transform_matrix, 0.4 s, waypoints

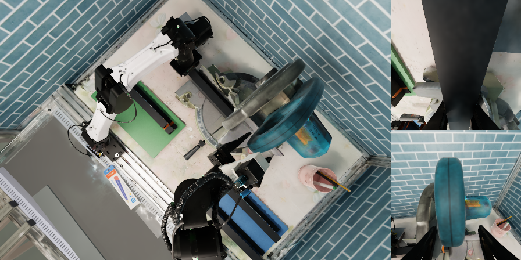R 356 -80 464, 97 -13 -20, -13 -99 1, 63. L 451 235 113, -1 -11 -99, 100 -6 -1, 30. Camera 280 24 909, 3 4 -100, 70 -71 0
right matrix: 0.204 -0.128 0.971 0.356 -0.021 -0.992 -0.126 -0.080 0.979 0.005 -0.205 0.464; gripper: 0.063
left matrix: 0.055 0.998 -0.013 0.451 0.992 -0.056 -0.113 0.235 -0.113 -0.007 -0.994 0.113; gripper: 0.030

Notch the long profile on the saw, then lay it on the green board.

right matrix: 0.207 -0.089 0.974 0.380 -0.012 -0.996 -0.089 -0.078 0.978 0.007 -0.207 0.470; gripper: 0.024
left matrix: 0.055 0.998 -0.013 0.451 0.992 -0.056 -0.112 0.235 -0.113 -0.007 -0.994 0.113; gripper: 0.000
